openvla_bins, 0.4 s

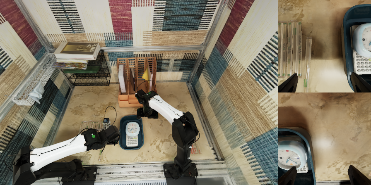R 56 176 871, 2 61 79, 100 -2 0, 91. L -190 277 797, 0 18 98, 100 0 0, 90. Camera 915, -1 -63 -77

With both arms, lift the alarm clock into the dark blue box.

128 129 128 128 128 128 255 128 128 128 128 128 128 255
